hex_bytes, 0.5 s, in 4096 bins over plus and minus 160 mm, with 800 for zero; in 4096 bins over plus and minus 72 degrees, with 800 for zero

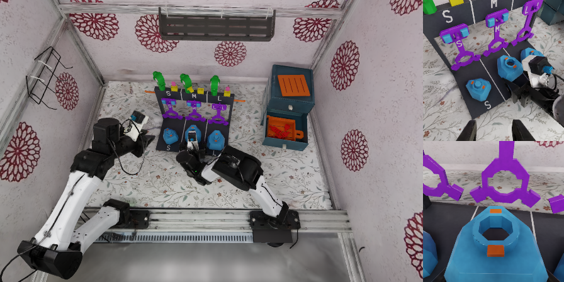R -71 921 503, -6 25 97, 100 0 6, 73. L -222 712 408, 47 57 67, 81 1 -58, 36. Camera 972, 1 88 48, 100 -2 0

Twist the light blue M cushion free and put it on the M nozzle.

7707CF81B7FC80681FA767FE8067F98008008009E7
